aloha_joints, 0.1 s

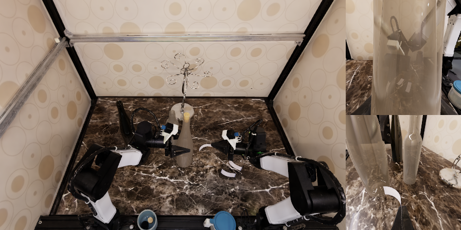R joints 4 88 33 21 -65 -30, 310 -132 148, 29 93 -22, 95 -30 -1, 0. L joints -28 99 42 56 68 0, 277 -3 218, -7 -100 -1, -100 7 2, 66. Camera -127 54 899, 63 0 -77, 1 -100 0
[-0.494, 1.723, 0.731, 0.978, 1.193, 0.003, 0.69, 0.072, 1.533, 0.582, 0.368, -1.140, -0.530, 0.00]

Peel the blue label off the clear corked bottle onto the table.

[-0.494, 1.723, 0.731, 0.978, 1.193, 0.003, 0.27, 0.023, 1.346, 0.468, 0.092, -1.020, -0.682, 0.00]
